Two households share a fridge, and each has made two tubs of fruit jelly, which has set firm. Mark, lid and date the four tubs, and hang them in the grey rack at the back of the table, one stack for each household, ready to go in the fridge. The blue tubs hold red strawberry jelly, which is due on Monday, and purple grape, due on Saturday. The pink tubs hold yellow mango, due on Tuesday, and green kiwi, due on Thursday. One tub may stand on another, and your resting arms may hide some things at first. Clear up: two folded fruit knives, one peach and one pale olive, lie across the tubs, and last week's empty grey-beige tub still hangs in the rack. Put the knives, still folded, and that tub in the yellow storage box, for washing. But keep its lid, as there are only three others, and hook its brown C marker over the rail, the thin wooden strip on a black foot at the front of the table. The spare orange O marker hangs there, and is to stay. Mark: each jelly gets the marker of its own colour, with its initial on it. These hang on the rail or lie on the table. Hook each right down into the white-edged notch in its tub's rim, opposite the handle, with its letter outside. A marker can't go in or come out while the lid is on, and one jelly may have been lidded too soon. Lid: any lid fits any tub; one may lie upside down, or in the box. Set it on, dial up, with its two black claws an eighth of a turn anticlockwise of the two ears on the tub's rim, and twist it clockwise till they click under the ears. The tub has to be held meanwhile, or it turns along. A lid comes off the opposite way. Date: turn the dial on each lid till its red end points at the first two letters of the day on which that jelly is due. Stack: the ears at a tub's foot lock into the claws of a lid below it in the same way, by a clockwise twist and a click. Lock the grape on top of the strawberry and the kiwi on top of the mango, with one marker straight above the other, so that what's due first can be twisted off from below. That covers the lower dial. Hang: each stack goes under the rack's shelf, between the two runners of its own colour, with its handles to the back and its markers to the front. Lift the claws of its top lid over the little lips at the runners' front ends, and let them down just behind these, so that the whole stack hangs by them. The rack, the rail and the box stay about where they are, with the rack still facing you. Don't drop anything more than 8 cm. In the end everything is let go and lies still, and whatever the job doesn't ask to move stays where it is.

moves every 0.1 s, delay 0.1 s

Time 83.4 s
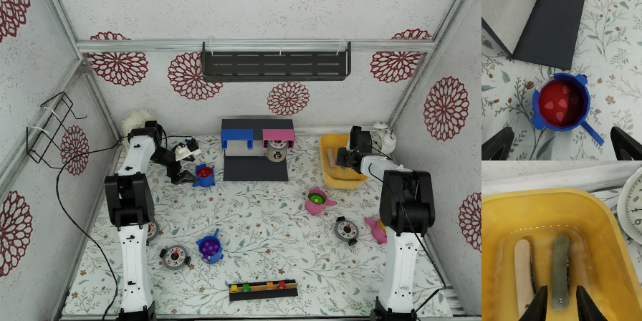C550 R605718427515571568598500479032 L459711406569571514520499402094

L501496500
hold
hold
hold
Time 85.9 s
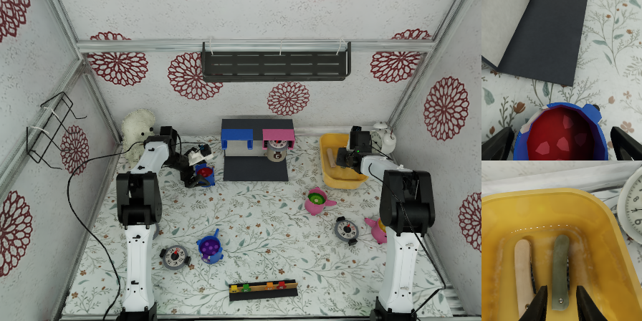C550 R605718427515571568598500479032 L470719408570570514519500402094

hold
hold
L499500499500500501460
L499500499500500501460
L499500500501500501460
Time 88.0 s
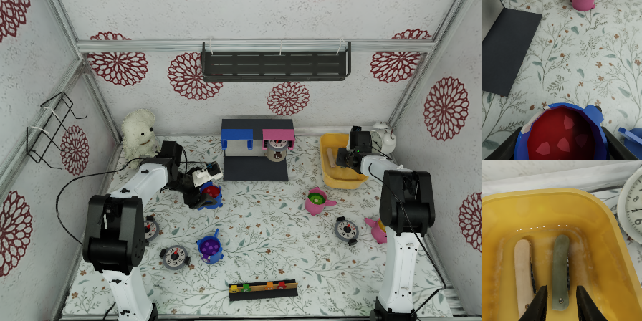C550 R605718427515571568598500479032 L480703372568571517524501403068

L506534499504497498490
L503522509504497498490
L503517511504498498490
L502511509502499498490
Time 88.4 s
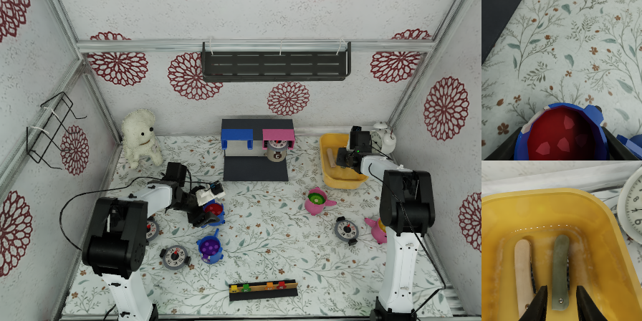C550 R605718427515571568598500479032 L481717366567572518527499404068

L502506507
L502501508
L503501506
L502501504
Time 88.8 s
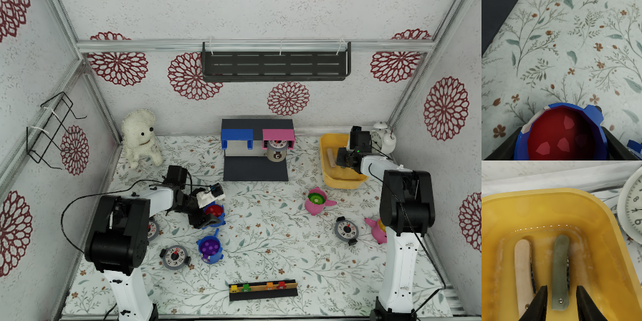C550 R605718427515571568598500479032 L481719367567571519527500404068

L502500504
L502500504
L502500504
L502501504
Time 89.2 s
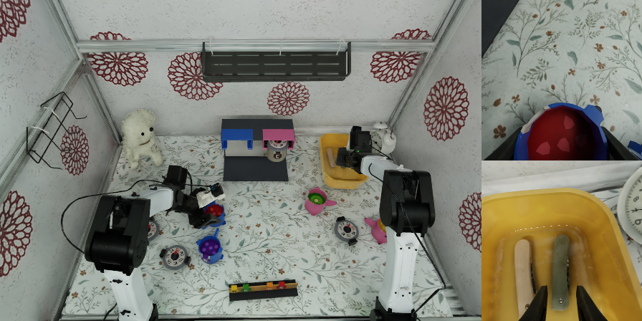C550 R605718427515571568598500479032 L481719367568571519528500404068

L501500504
L501500503
L500501502
L500501502
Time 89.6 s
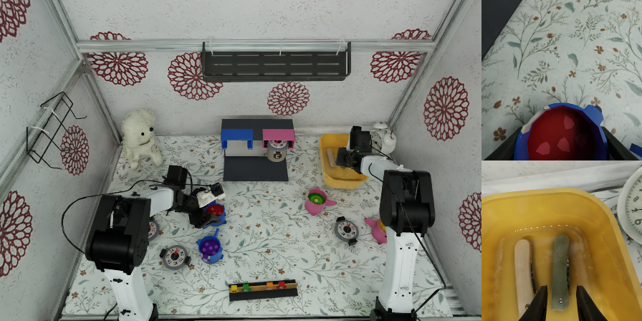C550 R605718427515571568598500479032 L482719367569570519528499404068

L499501502
L499501502
hold
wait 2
L499501501500500501528
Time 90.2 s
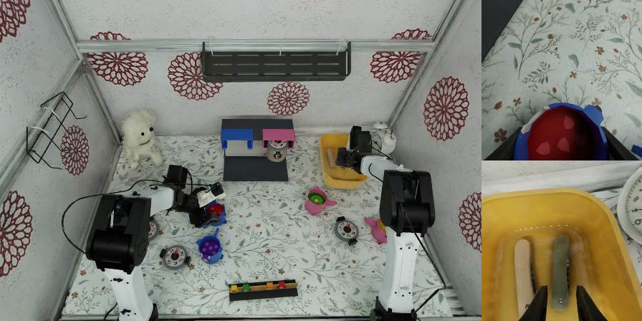C550 R605718427515571568598500479032 L482719368569570519527499404068

L499501500500500501528
L499500500500500501525
L501493500
L502491500
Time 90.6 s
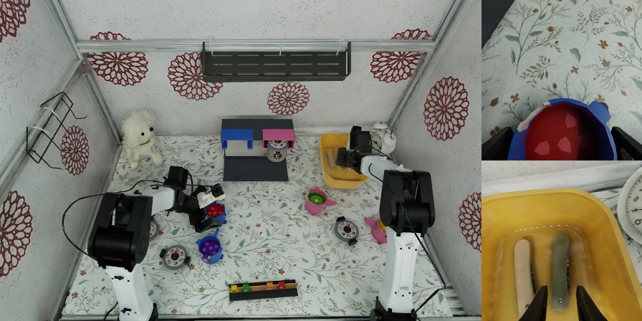C550 R605718427515571568598500479032 L481721368567572519528499404094

L502491500
L490478495
L478466489
L470463485498500504500
L468468483495500510500
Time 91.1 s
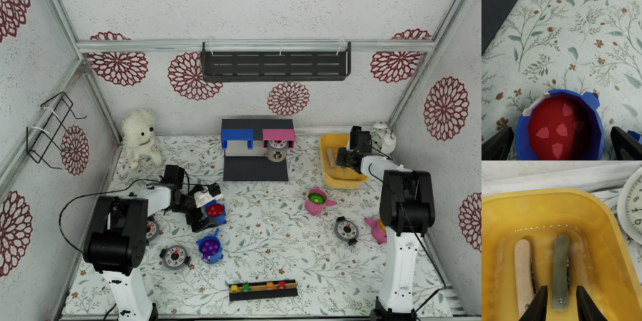C550 R605718427515571568598500479032 L477717367567572520528500404094

L483484479487501524500
L492498473479501536500
L501495477478500546500
L503491482479499551500
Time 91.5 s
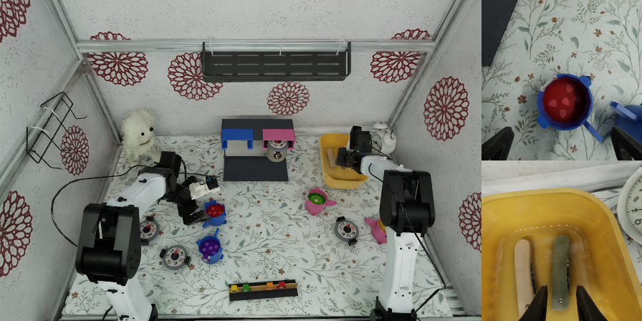C550 R605718427515571568598500479032 L474707366550585515526502403094

L500496492483495547500
L497500497486493542500
L492512498489492529500
L491519501492493519500
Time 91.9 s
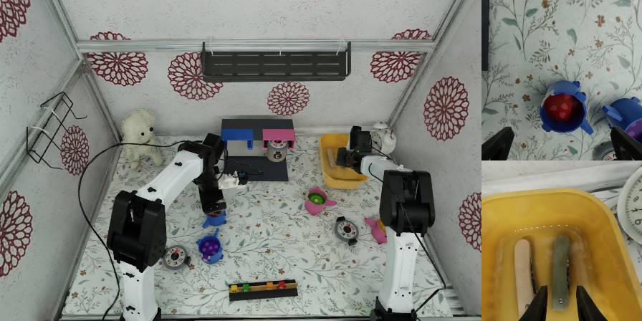C550 R605718427515571568598500479032 L483702369514599507521503402094

L487522496493494512500
L490520495495495507500
L493514496496496505500
L495511495497497503500
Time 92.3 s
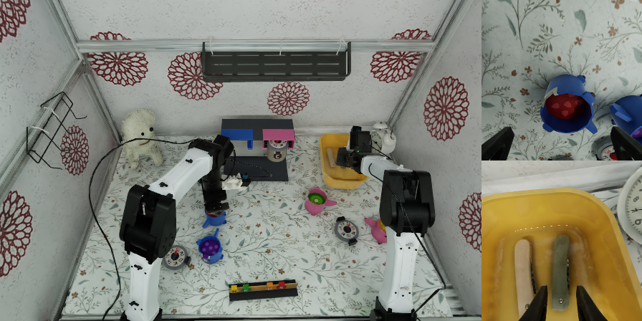C550 R605718427515571568598500479032 L481706369503600503525502403094

L496511495497498503500
L496511495497498503500
L496510494496498503500
L496510494496498503500
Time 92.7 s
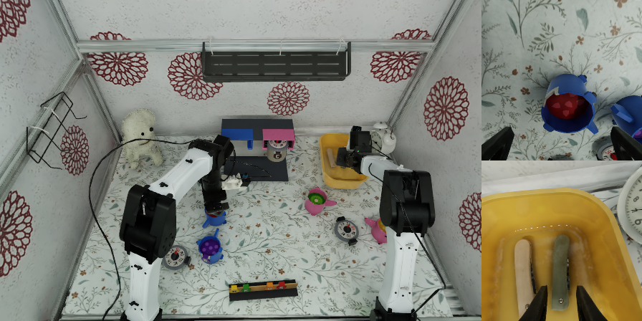C550 R605718427515571568598500479032 L481706369503600504525503403094

L496510495496498502500
L497508495497498502500
L498505496
L499501498
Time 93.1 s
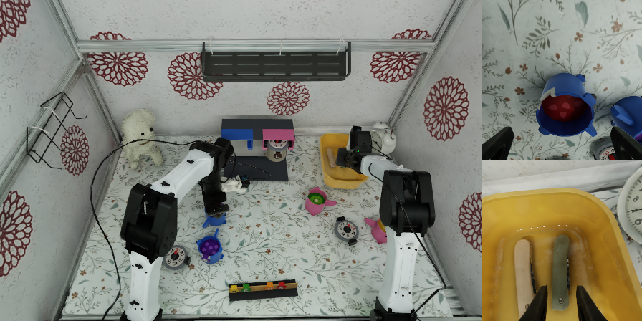C550 R605718427515571568598500479032 L480708368501600501527501404094

hold
hold
L500512501501503500500
L499524504502505499500
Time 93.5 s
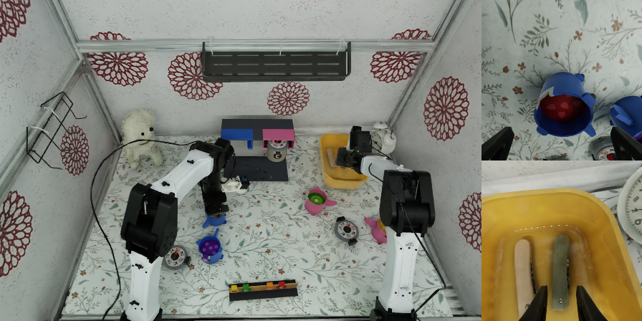C550 R605718427515571568598500479032 L480709368501600500527500404094

L499530502502505499500
L500528503502505499500
L501518507503503499500
L502510508503502499500
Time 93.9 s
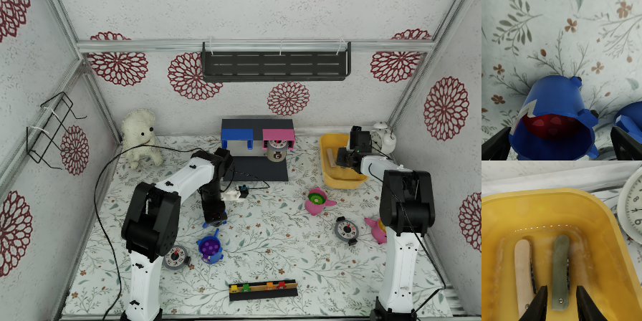C550 R605718427515571568598500479032 L479718365499600497525498403094

L502504508503502498500
L501501506503502499500
L501501505502502499500
L501500505
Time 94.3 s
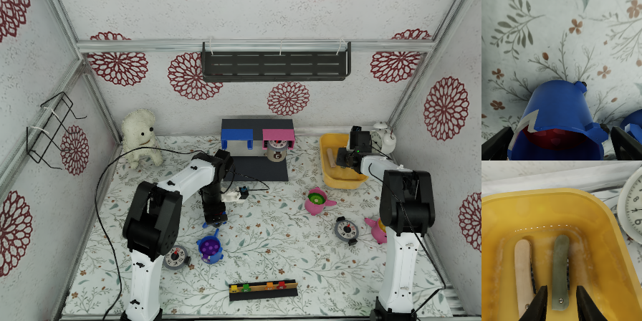C550 R605718427515571568598500479032 L479720366499600499525499403094

L501500505
L501500505
L500500504
L500500503
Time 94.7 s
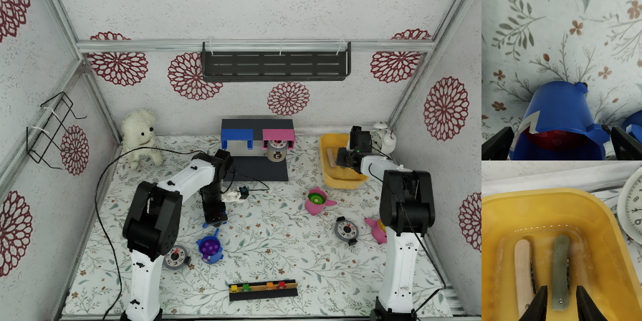C550 R605718427515571568598500479032 L479720367500600499524499403094

L500500502
hold
hold
hold
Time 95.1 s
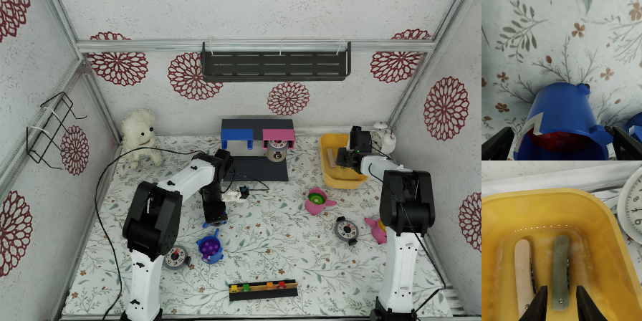C550 R605718427515571568598500479032 L479720367500600500523500403094

hold
L500500500500500500460
L500500500500500500460
L500500500500500500460
L500500500500500500460
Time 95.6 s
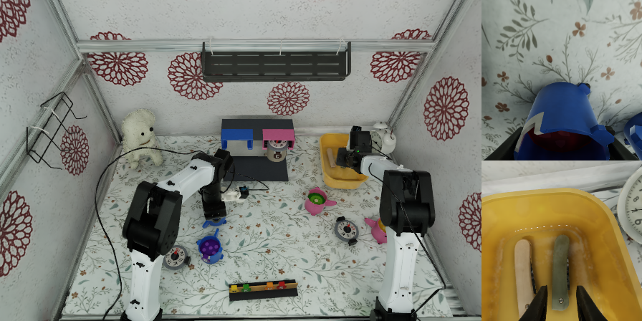C550 R605718427515571569598500479032 L479720367500600500523500403068

L500500500500500500460
L500500500500500500460
L498481496498493501490
L496463492497487501490
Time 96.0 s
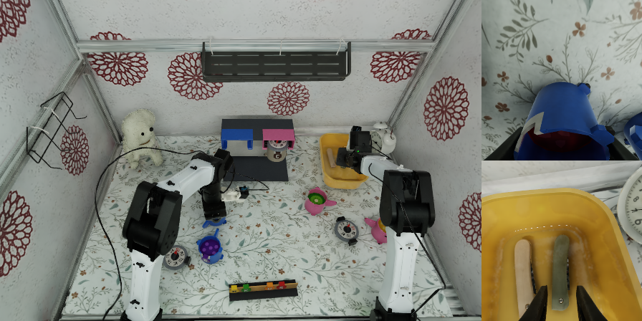C550 R605718427515571569598500479032 L479720367500600500523500403068

L506456500497472502490
L516456509498460502490
L530466511499449501490
L537479505499443500490
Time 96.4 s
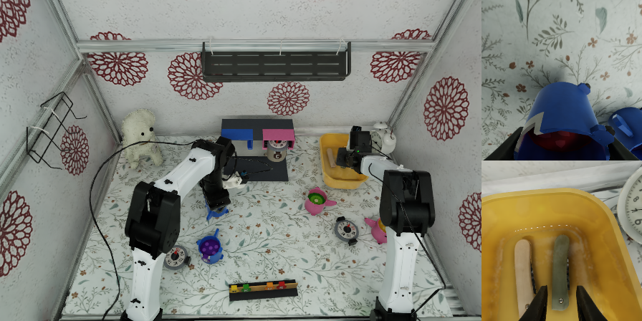C550 R605718427515571569598500479032 L481708372500600501546501411068

L540483486498439498490
L539480476500437497490
L537481469501435495490
L536482467503434494490
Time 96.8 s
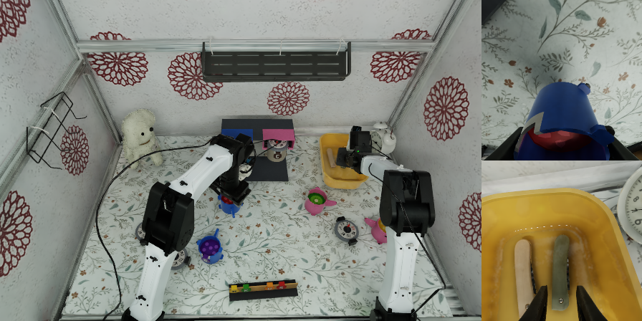C550 R605718427515571569598500479032 L493706370499600500585501447068

L533483461503433493490
L532482459504433492490
L531485456505433491490
L531489453504434491490
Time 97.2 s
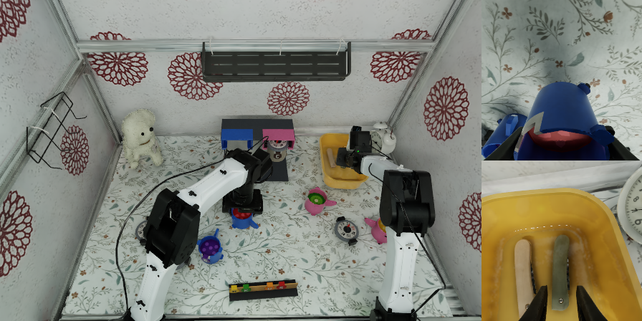C550 R605718427515571569598500479032 L503707355499600499600501504068

L527495454503438491490
L524499457503443491490
L514505471503454492490
L507508484503464493490
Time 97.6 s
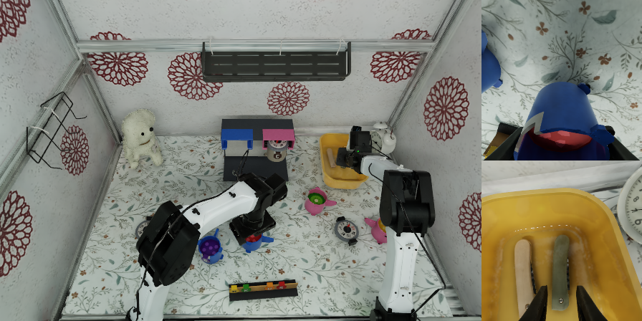C550 R605718427515571569598500479032 L510711338500600500584500554068

L503513496502476496490
L502518499501486499490
L502513499500492499490
L500512497499495501490
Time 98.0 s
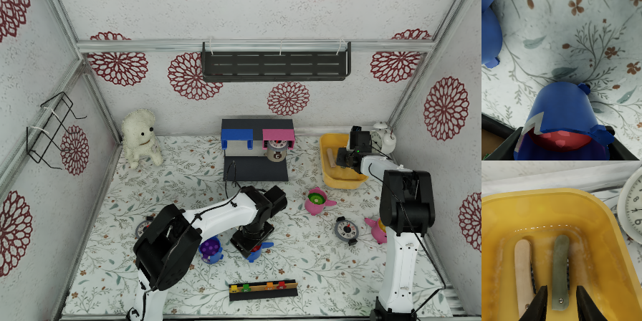C550 R605718427515571569598500479032 L510717335500600500570500571068

L499508496499497501490
L499502497
L500501497
L500501497
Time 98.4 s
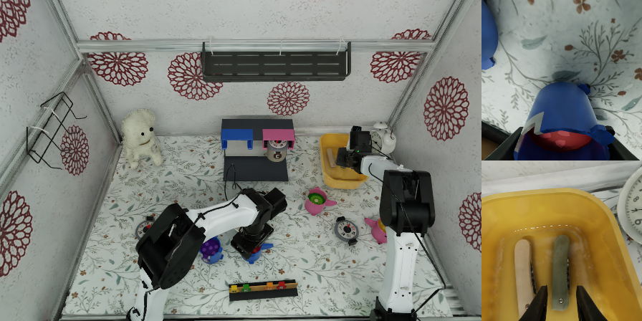C550 R605718427515571569598500479032 L510720335500600500569500573068

L500501497
L500501497
L500501497
L499501498
L499501498
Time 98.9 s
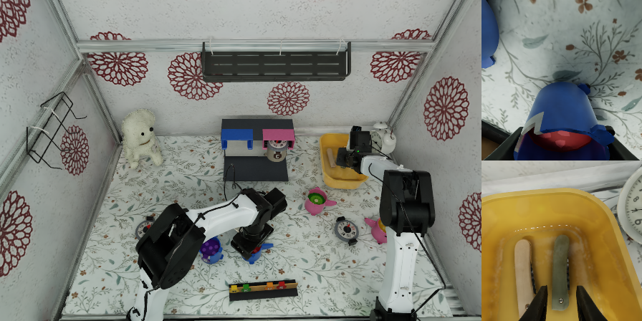C550 R605718427515571569598500479032 L510720335500600499567500574068

L498501499
L498501499
L498501499
L499501499
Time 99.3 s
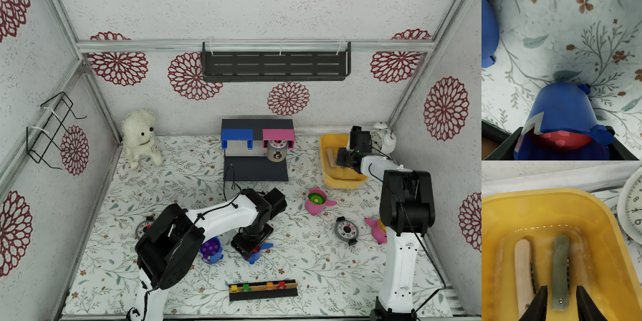C550 R605718427515571569598500479032 L510720335500600500567500574068

R494494487494491501500 L499501499500500501528
R488488473488483502500 L498501499500500501528
R471474453484475502500 L498501499500500501525
R458458438484469502500 L501497501
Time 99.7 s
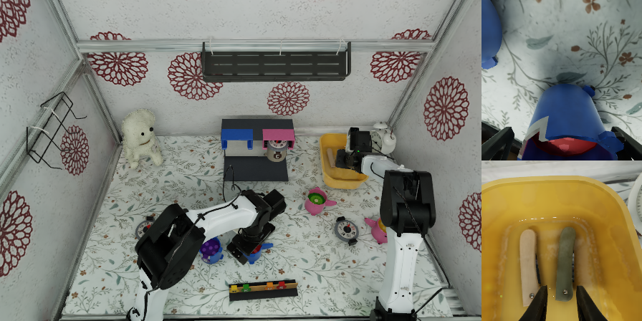C550 R603718423509576565599500487032 L509721334499600499567501574094

R451454425485467501500 L500475501501502500500
R449459419485465500500 L498455500
R445473414482464498500 L491439505503512501500
R445483411480463497500 L484431510505520502500
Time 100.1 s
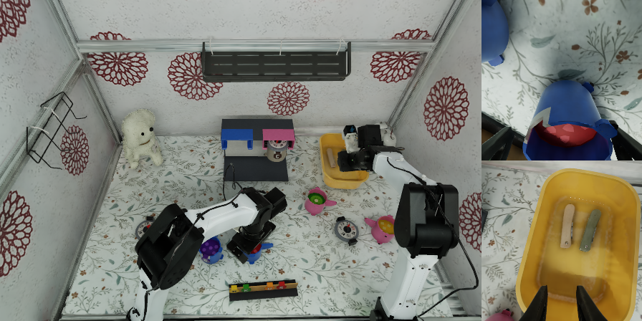C550 R591701405491582557599500516032 L509716334499600499568502574094

R448489409479463495500 L470432518508535504500
R450491407480463494500 L459437527511545506500
R453492407481464492500 L449448533513552507500
R456493408482464490500 L447454535515557507500
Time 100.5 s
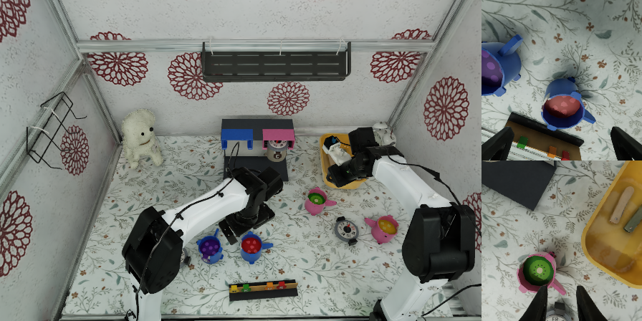C550 R575693383479589540587499549032 L503699341499600507586497551094

R457496408483464489500 L449458535516560505500
R459498409484465488500 L451461534517561503500
R461502409486466486500 L459476534515556502500
R464504412488467485500 L469490535513551501500
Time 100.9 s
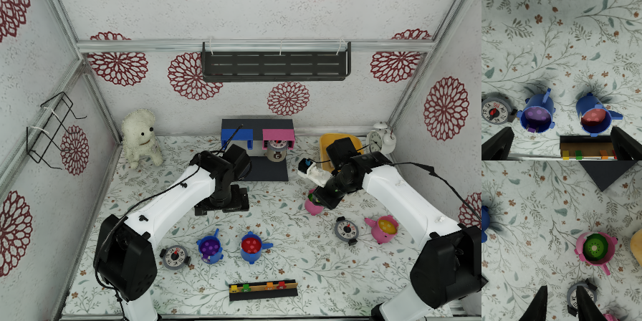C550 R558689359476595521562498578032 L485688352502598519600497504094

R465509414490469484500 L486503526510542501500
R467512418492471484500 L498509519509534500500
R468524422493472483500 L504509509506523499500
R469533427494474482500 L505507504504515499500
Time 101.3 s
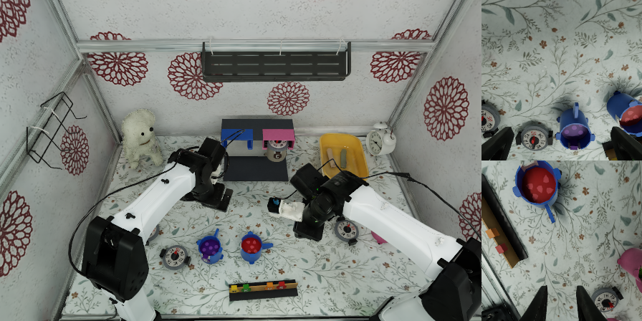C550 R541691333482598508528497596032 L477692358506598521595501469094

R474541438495478484500 L505500504503509498500
R476547450497481486500 L505496505504506497500
R489542471498488490500 L505493505504504496500
R499533486500493493500 L505494505503503496500
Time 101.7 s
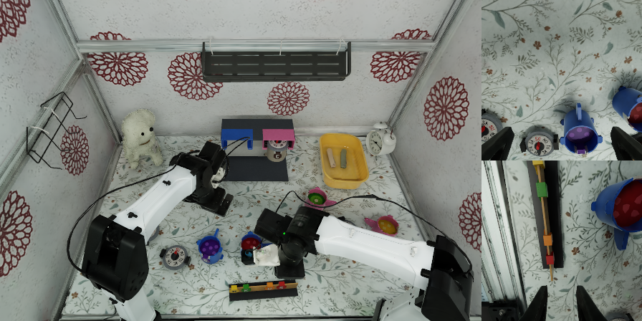C550 R529702312493600501498499600032 L477694358506598521592502461094

R508522495500498495500 L505493504503502496500
R513517496499500494500 L504493504503502497500
R513512496498500494500 L503493504503502497500
R512508496498500494500 L502494503503501498500
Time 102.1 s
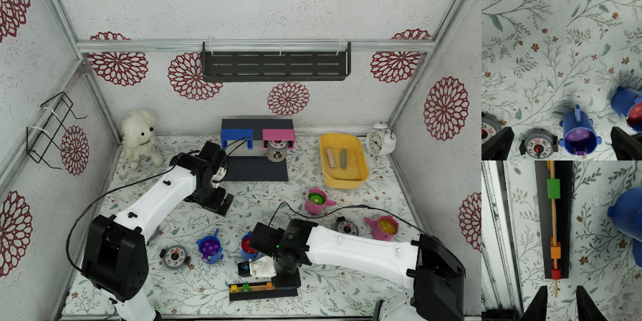C550 R529708311496600502494498600032 L478694359508597521591501459094

R511506497498500495500 L501494502
R511506496498500495500 L500495501
R511506496498500495500 L499497500
R511506495498500494500 L499499500
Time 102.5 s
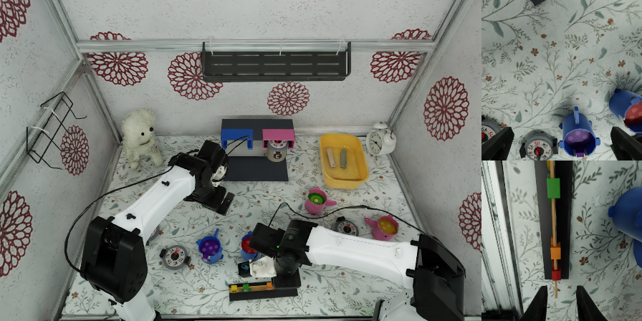C550 R529708311495600502494498600032 L479693359510597523591501459094

R510505497498500495500
R508504498498500496500
R507503498498500497500
R505502497
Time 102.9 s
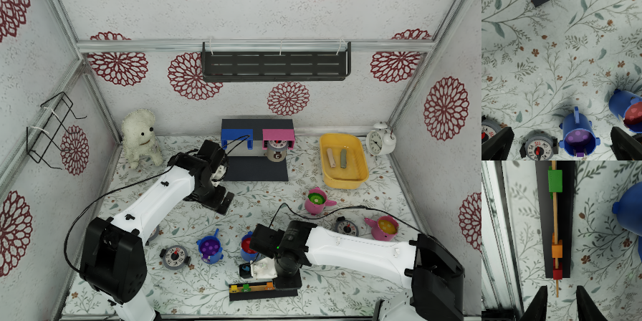C550 R530709310498600501494499600032 L478692359510597524591501459094

R503501498
hold
hold
hold
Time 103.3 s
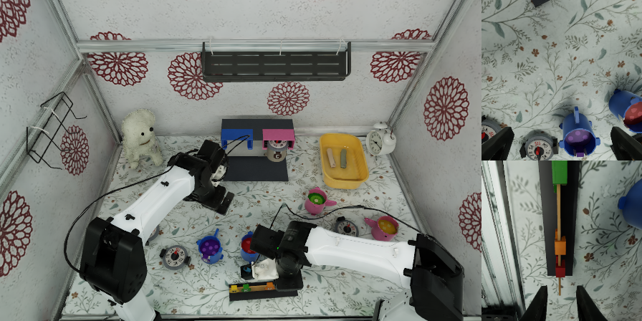C550 R531710310499600500494500600032 L478692359510597524591501459094

hold
R496508500501499501500
R492517500502498503500
R493521500501498502500
R492520502502499503500
R492513502502499503500
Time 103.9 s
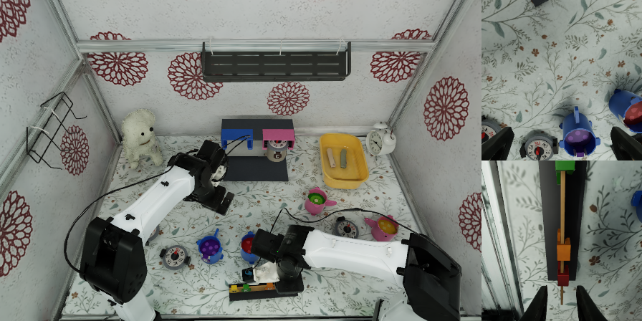C550 R532715309501600499494501600032 L478693359510597524591501459094

R494509501501499502500
R494505501
R494502501
R494501500
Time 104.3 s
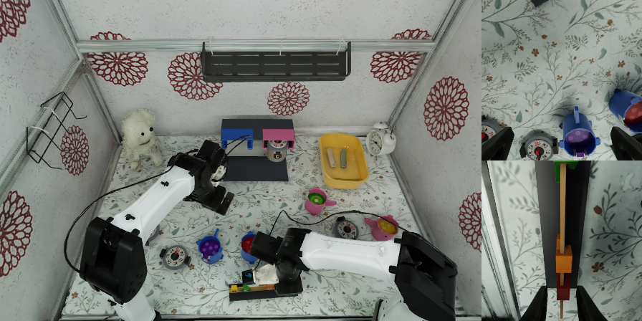C550 R532718309502600499493501600032 L478693359510597524591501459094

R494500500
R494500500
R494500500
R495500500
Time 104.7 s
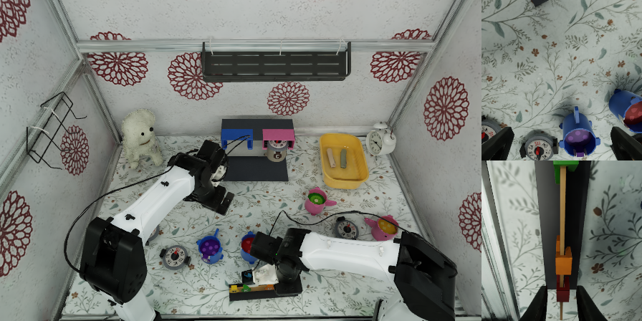C550 R532718309501600499493501600032 L478693359510597524591501459094

R497500501
R498500501
hold
hold
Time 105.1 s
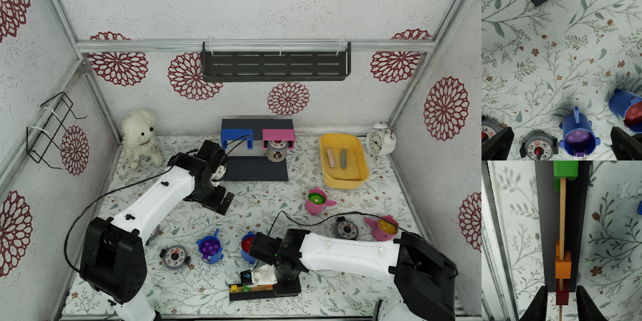C550 R531718309500600500493500600032 L478693359510597524591501459094

hold
R500499500500500500468 L489490500498495500500
R500500500500500500468 L477480500497490501500
R500500500500500500486 L455474505499485501500
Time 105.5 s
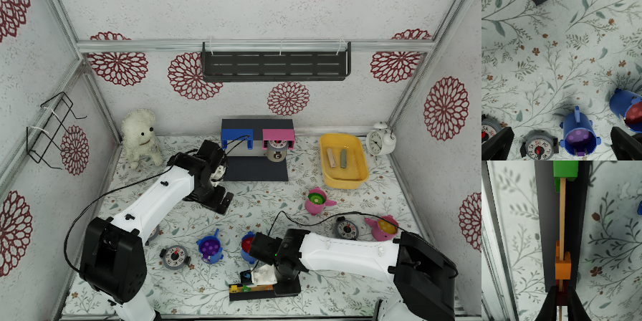C550 R531718309500600500493500600012 L477692359509597523592501460094

R500500500500500500490 L440471510501482500500
R504480498500501500490 L429476512503480499500
R509460496500502499490 L425478513504479499500
R508445499500513499490 L438493516503483499500
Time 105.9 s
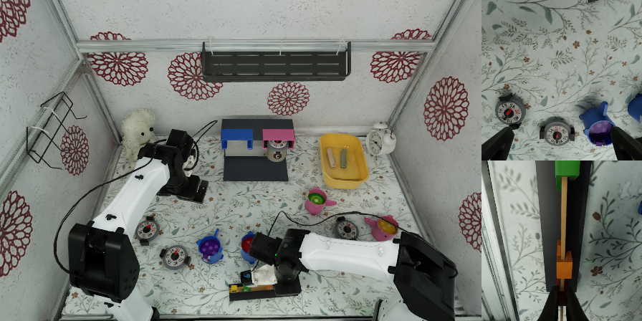C550 R531717309501600500493500600011 L456687362504597523598500482094

R505436503500523500490 L450507519502486500500
R494447513499538498490 L472514518503492500500
R486463520497549496490 L487519518503495500500
R477476528497558495490 L497519511
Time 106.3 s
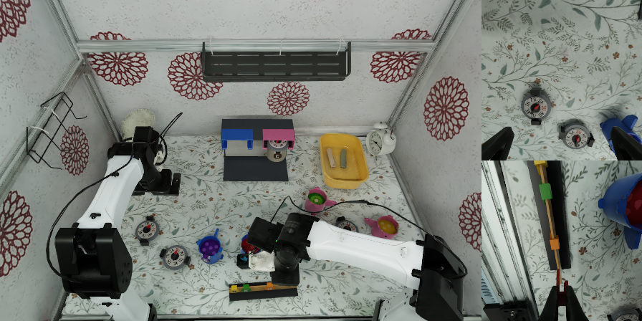C550 R527700312498600501512499599010 L439688365500597525600500500094

R471484530496563495490 L500516507500499500500
R469485531497565495490 L500510506
R468484532498566496490 L500506506
R468488534499565498490 L500505506
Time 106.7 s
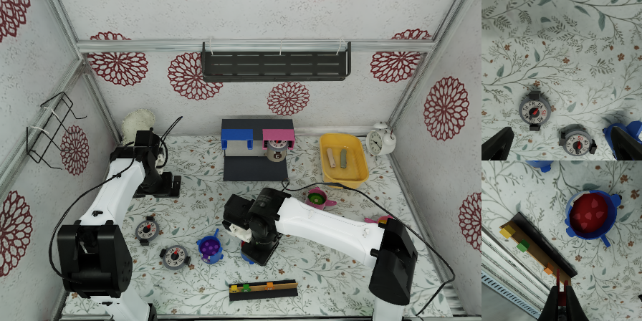C550 R515695322500600500563500578011 L439691366500597525600500500094

R467493535499565498490 L500505505
R470502533499558501490 L500505504
R473510531500551503490 L500502503
R489519518499538502490
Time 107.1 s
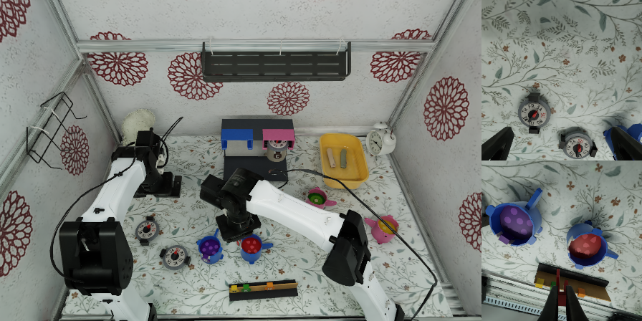C550 R500695333498600501595502532011 L439693367500597525600500501094

R497521510500528503490
R505521502499516500490
R509518500499508499490
R503500503501504502490
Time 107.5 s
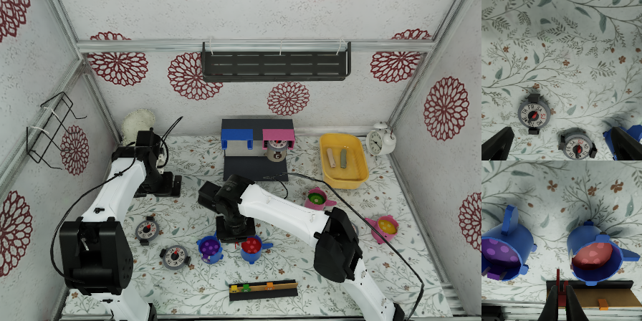C550 R500706334503600498600498508011 L439693367500597525600500501094

R500492504502503504490
R499486505503503504490
R500486505503503504490
R501486504502503503490
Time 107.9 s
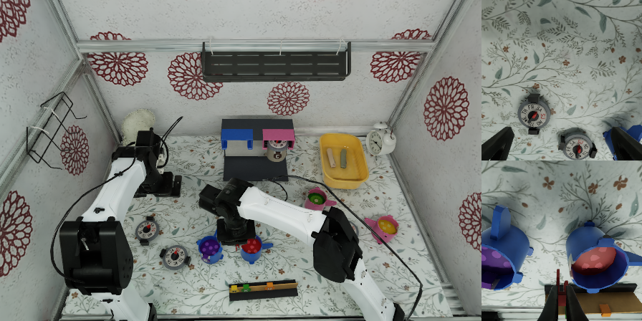C550 R500708334503600497600497508011 L439693367500597525600500501094

R501486504502503503490
R502487504502502503490
R502489503502502502490
R501493501
